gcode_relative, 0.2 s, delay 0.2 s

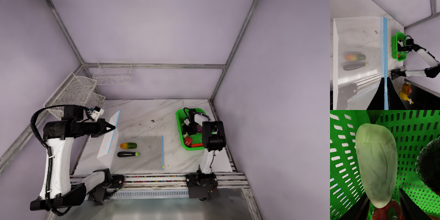R 326 -245 34, -5 23 -97, 6 -97 -23, 55. L 205 219 351, 41 -60 -68, 2 -75 67, 3. Camera -122 -47 911, 63 -3 -78, -2 -100 2

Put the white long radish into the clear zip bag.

T1 G91 G1 X0.1 Y-0.2 Z-0.2 A0.1 B0.1 C0.0 S29.0
T2 G91 G1 X0.0 Y0.0 Z0.0 A0.0 B0.0 C0.0 S0.0
